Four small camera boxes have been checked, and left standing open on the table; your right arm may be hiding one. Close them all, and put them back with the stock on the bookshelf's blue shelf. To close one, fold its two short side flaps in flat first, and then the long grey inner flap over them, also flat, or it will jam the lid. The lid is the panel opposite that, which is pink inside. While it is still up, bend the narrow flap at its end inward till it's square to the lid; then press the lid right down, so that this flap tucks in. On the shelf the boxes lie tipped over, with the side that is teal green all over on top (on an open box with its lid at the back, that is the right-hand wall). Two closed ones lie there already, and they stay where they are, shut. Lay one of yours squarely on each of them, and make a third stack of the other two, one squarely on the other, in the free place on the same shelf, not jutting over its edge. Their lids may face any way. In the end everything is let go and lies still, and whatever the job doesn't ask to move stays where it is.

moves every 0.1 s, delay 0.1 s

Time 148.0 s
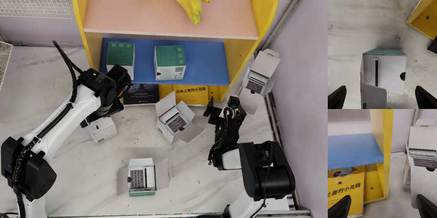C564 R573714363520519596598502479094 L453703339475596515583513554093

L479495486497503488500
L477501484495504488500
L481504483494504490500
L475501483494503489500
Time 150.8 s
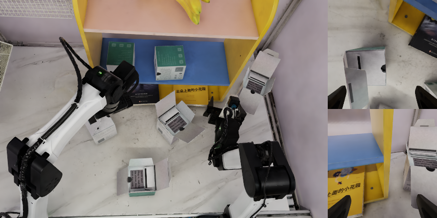C564 R573714363520519596598502479094 L467700345480595522586507550093

L518525514497498494500
L515524510496498493500
L517527509495499492500
L517527510495499491500
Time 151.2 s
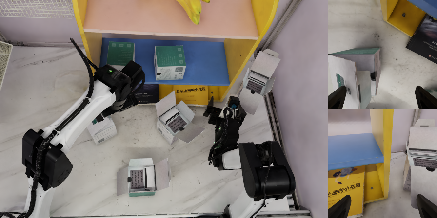C564 R573714363520519596598502479094 L471708348481596518586507551093

L513526507496499492500
L508524505497499493500
L505520502498499495500
L502520499498499496500
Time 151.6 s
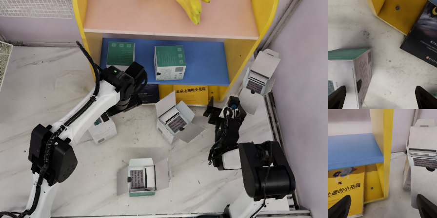C564 R573714363520519596598502479094 L474714350484597517586505551093

L501518498497499497500
L501518498497499497500
L498502498496499497500
L496484497495500496500
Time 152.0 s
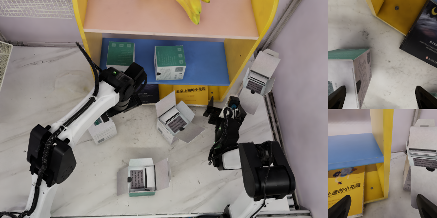C564 R573714363520519596598502479094 L474714350485597518586503551093

L488482495494500491500
L479483493494501486500
L473491483492502485500
L475489480495503483500
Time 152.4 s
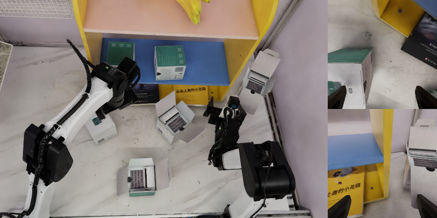C564 R573714363520519596598502479094 L467712349491599511584502554093

L485485481498504483500
L491486483500505483500
L495489486501505485500
L497492489501504488500
